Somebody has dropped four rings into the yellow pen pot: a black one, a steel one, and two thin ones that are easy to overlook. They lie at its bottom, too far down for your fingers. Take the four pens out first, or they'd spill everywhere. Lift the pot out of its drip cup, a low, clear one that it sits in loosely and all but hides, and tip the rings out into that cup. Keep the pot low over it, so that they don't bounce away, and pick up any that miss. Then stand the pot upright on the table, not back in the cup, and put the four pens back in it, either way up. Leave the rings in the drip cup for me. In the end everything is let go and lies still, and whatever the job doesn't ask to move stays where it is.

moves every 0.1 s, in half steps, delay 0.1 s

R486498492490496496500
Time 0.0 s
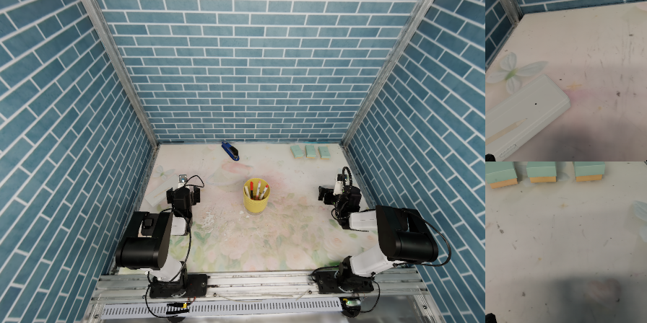C551 R607705379507548588600502491093 L435699374472539588596518522093

R471496484483492492500
R446476473477482489487
R427452472479476488487
R416440466479470488481
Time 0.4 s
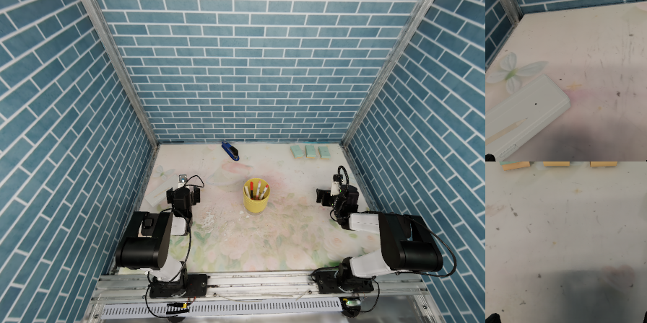C551 R601704376502554584600499498084 L435699374472539588596518522093

R411444457474468486487
R408450445467466485481
R405448440466464484487
R400438434466464484482
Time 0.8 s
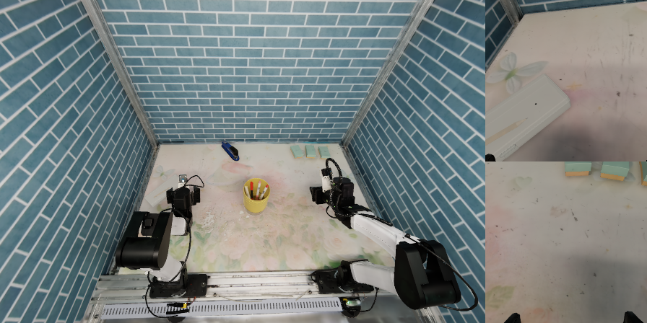C551 R585691372489560579598495517060 L435699374472539588596518522093

R395432427464462485488
R392436424460462484481
R392442424457464484487
R389444422457464484489
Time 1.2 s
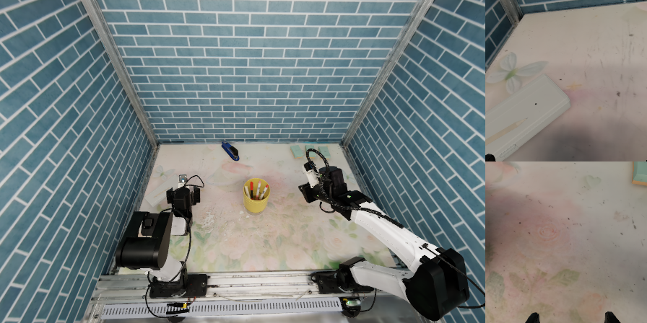C551 R564677364475570567591494541037 L435699374472539588596518522093

R389444416459462485500
R395434419466462487500
R395424424473464488500
R420436445481474493500
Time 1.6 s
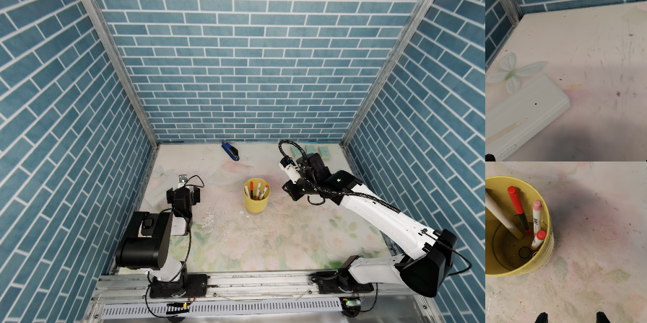C551 R543664355465580549578496562030 L435699374472539588596518522093

R440450462489480497500
R478478474490492496500
R495490485493498496500
R501496487
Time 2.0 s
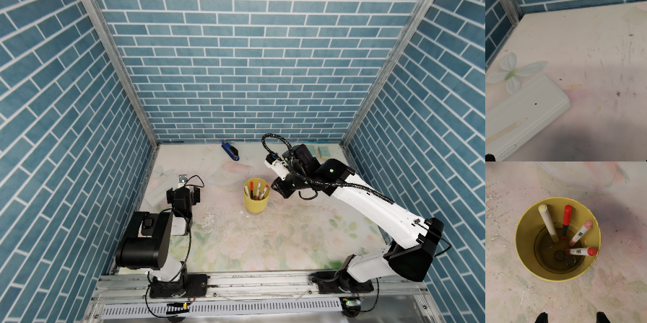C551 R533656351461582542571498570030 L435699374472539588596518522093

R501496490
R500492492
R498490493
R498492496
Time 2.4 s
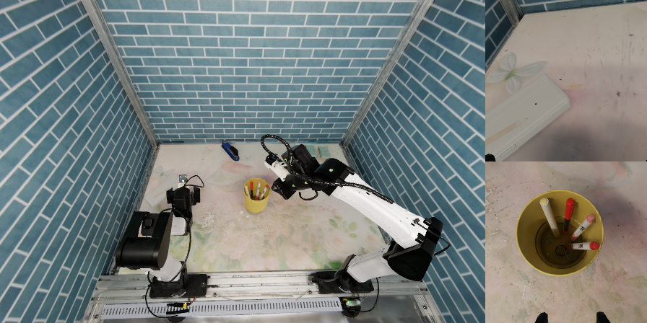C551 R533657350462583540571498570030 L435699374472539588596518522093

R499494499
hold
hold
hold
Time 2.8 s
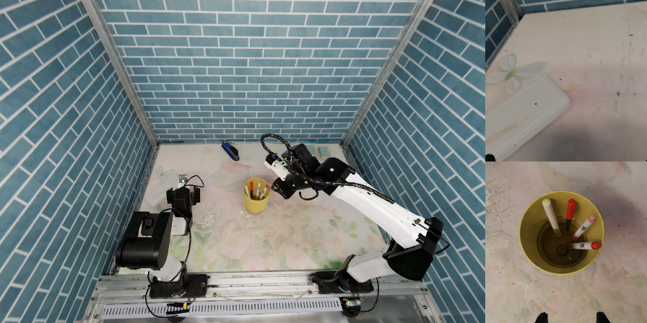C551 R533656350462583540571498570030 L435699374472539588596518522093

R485504527507514504500
R473508554514528508500
R446530576514544511500
R431550586512554511500
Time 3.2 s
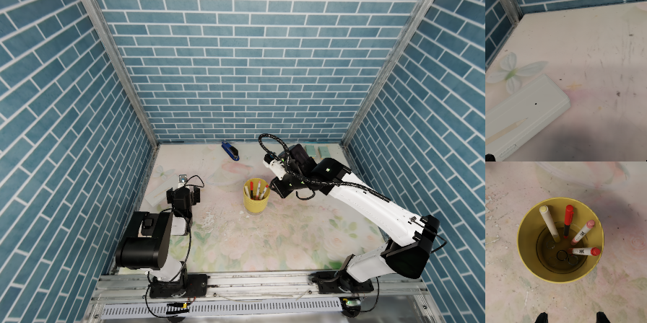C551 R530657353464582543575498566030 L435699374472539588596518522093

R419576575503548511500
R415584565499540513500
R452564553502530507500
R487546546506524500500
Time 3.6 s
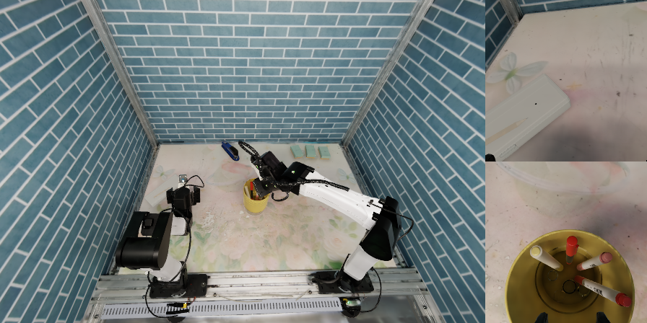C551 R518673361473584547586500550030 L435699374472539588596518522093

R501516531507514501500
R499504518504508504500
R500504511
R502504510
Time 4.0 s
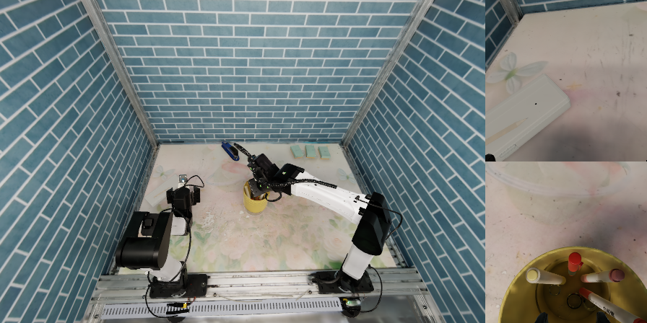C551 R516677364475584549589500545030 L435699374472539588596518522093

R503506508
R503506508
R503506508
R504506510
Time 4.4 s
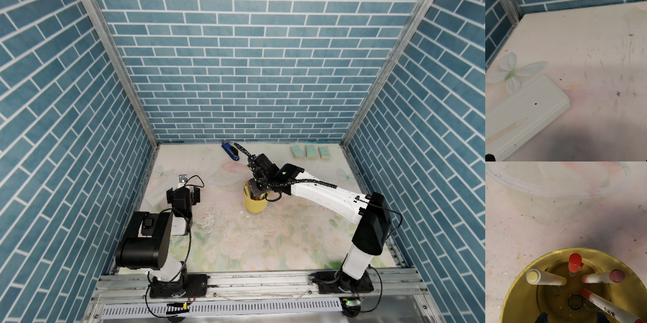C551 R516677364475584549589501545030 L435699374472539588596518522093

R504506507
R504508504
R506510503
R506508503
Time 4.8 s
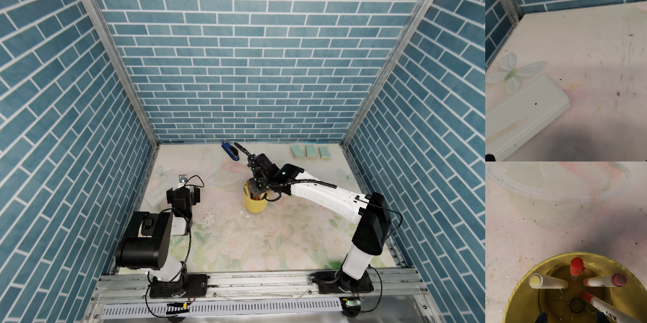C551 R515677364474583550589501545030 L435699374472539588596518522093

R506504503
R503502503
hold
hold
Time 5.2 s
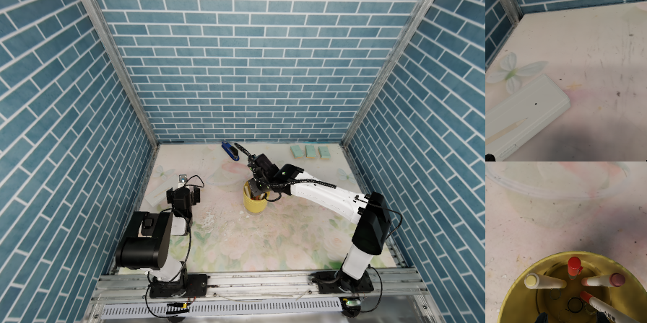C551 R516677364475583549590501544030 L435699374472539588596518522093

hold
R493520519501498501500
R487538534504496504500
R484556540503498503500
R482560536500496500500
R478542526
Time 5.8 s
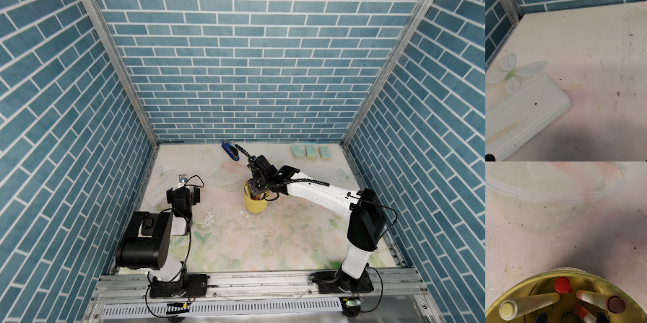C551 R516685369477583550590500543030 L435699374472539588596518522093

R479526519502494504500
R483512512502494504500
R487508507500494503500
R490504504
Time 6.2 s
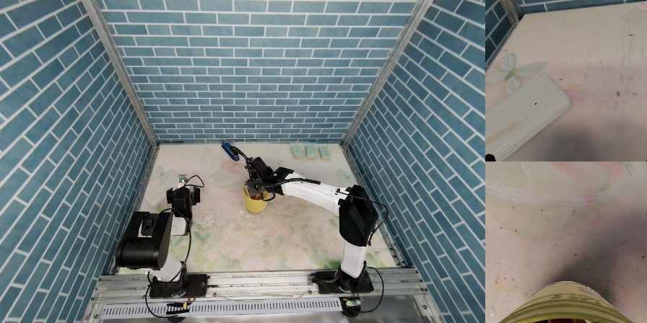C551 R514690372477583550590499543030 L435699374472539588596518522093

R492502503
R492498503500496503487
R492496503500496503487
R493496502500496503493
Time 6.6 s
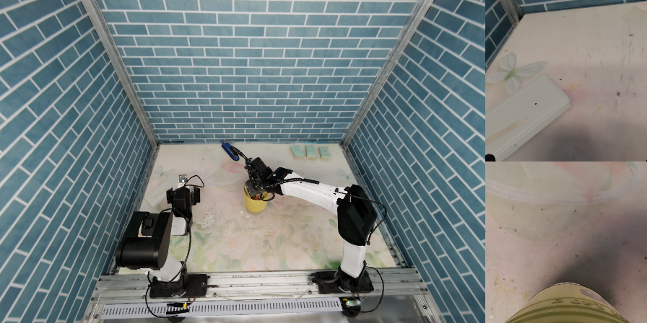C551 R514691372477584550590499543021 L435699374472539588596518522093

R493496502
R493496502
R494496500
R494494500501498501482
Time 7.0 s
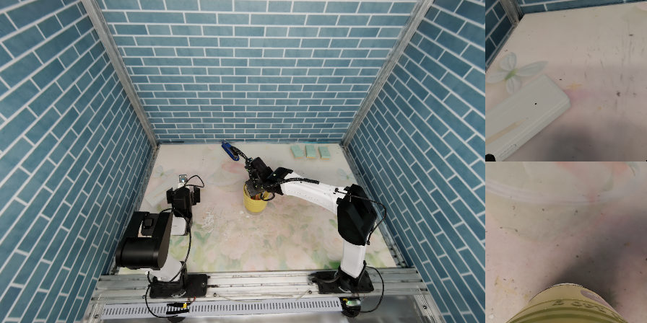C551 R514691372476584549590500544017 L435699374472539588596518522093

R496494502501500501482
R497496500501500501490
R497496500501500501490
R497496500501500501490
R497496500
R499496501
R499496501
R499496501
R497496500
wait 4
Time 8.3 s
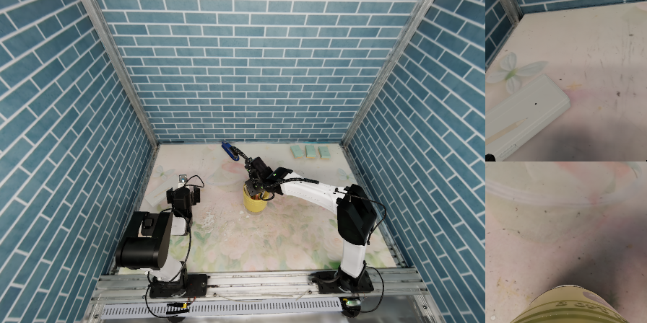C551 R513691373475583549589500545010 L435699374472539588596518522093

R508462491
R515428481499502499490
R529406458486504500490
R544394437472508503490
R561372431452520524490
R569360431436532544490
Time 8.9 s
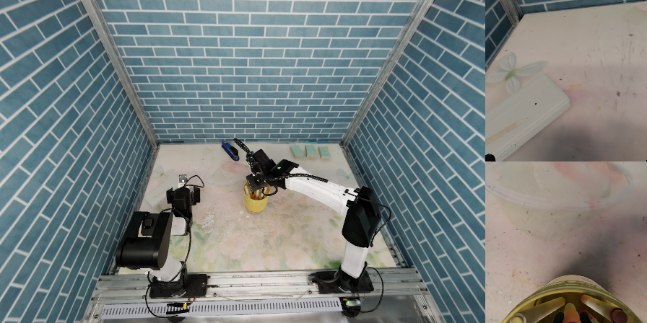C551 R514678370473585546590505544010 L435699374472539588596518522093

R587368450425546561490
R597380457417554570490
R614420448408552561490
R622446440402548556490
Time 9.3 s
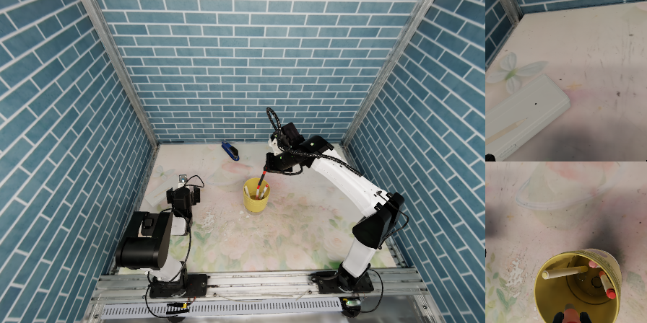C551 R528656370456584532590542515010 L435699374472539588596518522093

R642520436408536520490
R659578436418522490490
R653608430431502467490
R644626428438486460490
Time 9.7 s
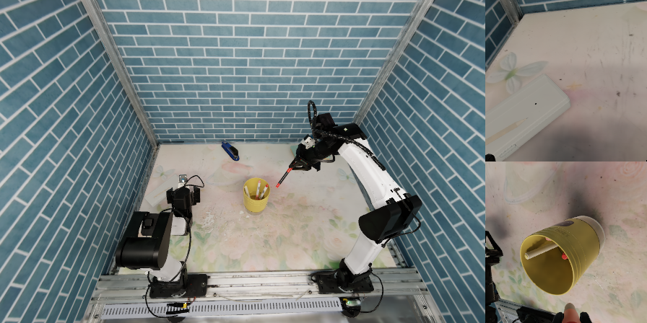C551 R553656369452587514583550477010 L435699374472539588596518522093

R640632429444472454490
R640624432451464453490
R642624445459458453490
R641626455467454454490
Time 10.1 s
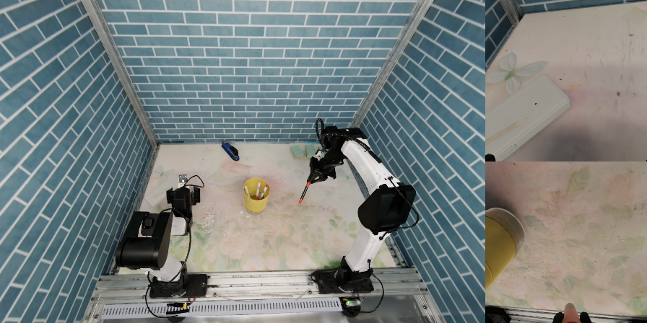C551 R574675365471595491593526475010 L435699374472539588596518522093

R638630458465450455490
R635634460464444457490
R600636463465452467490
R569634463467460477490
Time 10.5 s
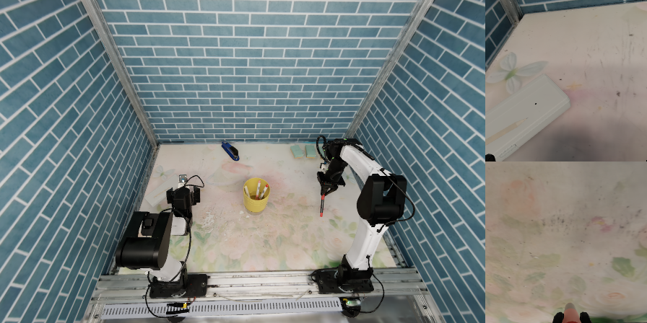C551 R593695362494597475600504493010 L435699374472539588596518522093

R536610474474474486490
R520590485481484493490
R511564483484490496490
R509564479484494496490
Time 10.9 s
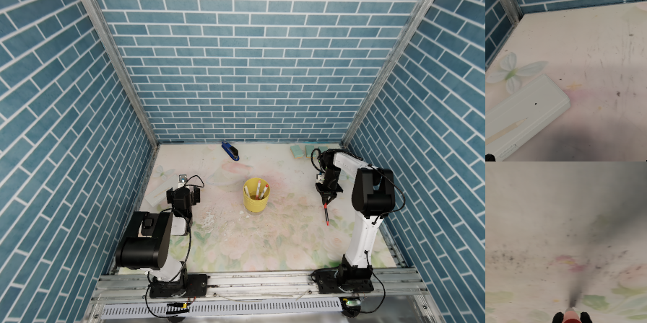C551 R599710361504594466600497505011 L435699374472539588596518522093

R502556477486496500490
R495546479487498505490
R494536483489500506514
R495530482490500504513
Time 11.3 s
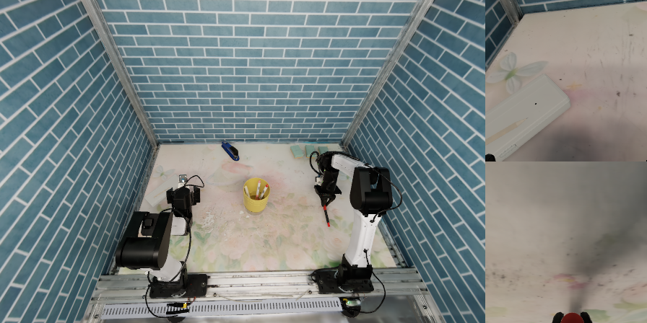C551 R599714360505593464600497506011 L435699374472539588596518522093

R497528480489500503512
R496512466483500503500
R498506462483500503500
R498504459480500503500
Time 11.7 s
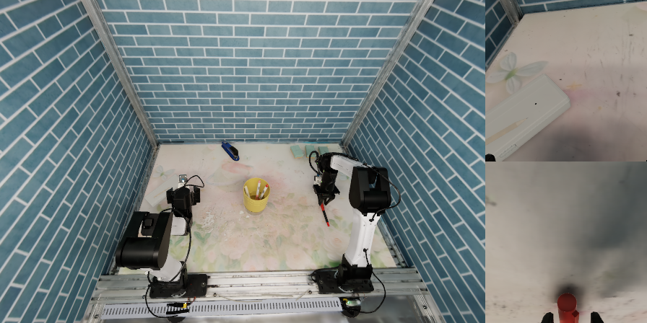C551 R599717364504595468600497506023 L435699374472539588596518522093

R496458460486506492500
R497410469492510479500
R460374481509518473500
R425346497529522470500
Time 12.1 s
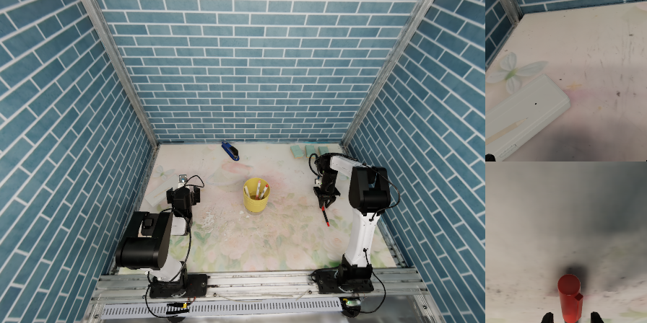C551 R598715359506592462600495503023 L435699374472539588596518522093

R390342502543524472500
R378354500545526476500
R377372498545532482500
R381384500548534485500
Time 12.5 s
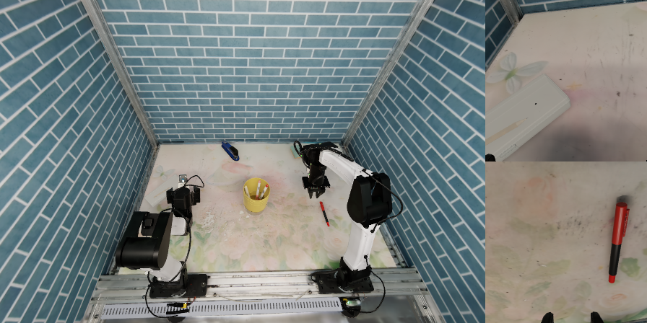C551 R578694361514597481599485497023 L435699374472539588596518522093

R380394504551536490500
R377398507556534493500
R370400514562534499500
R367408520565534501500
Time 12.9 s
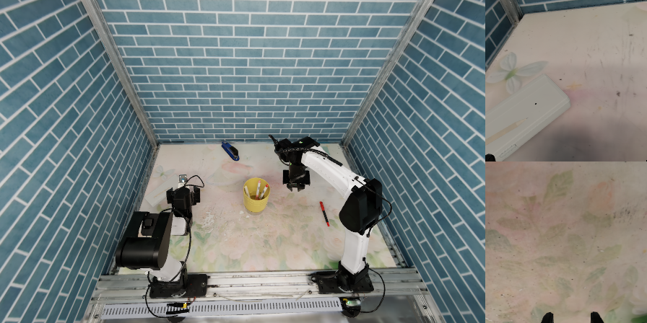C551 R555680362516599503598485485023 L435699374472539588596518522093

R355428527571536504505
R346448533574536507505
R351476526564530511500
R356488523557524519500
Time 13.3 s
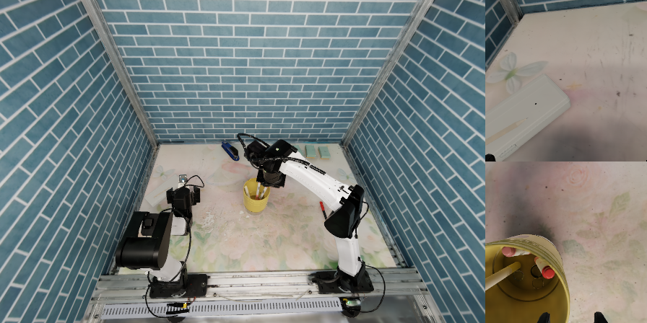C551 R528671362514594532596495474027 L435699374472539588596518522093

R440512534540522505500
R512532548527520490500
R536524543515516490500
R525510532511512497500
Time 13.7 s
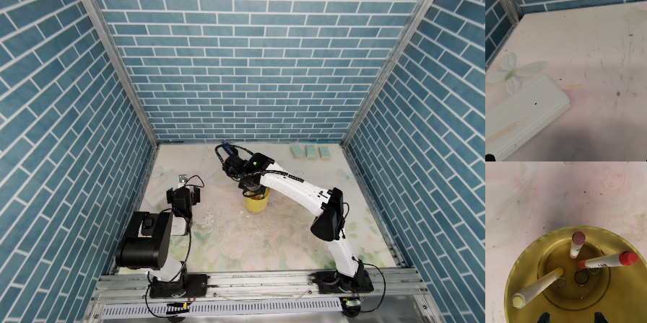C551 R517678363517589542595497469027 L435699374472539588596518522093

R500484523513506507500
R496482516513504507500
R497482511513504504500
R499480510511504503500
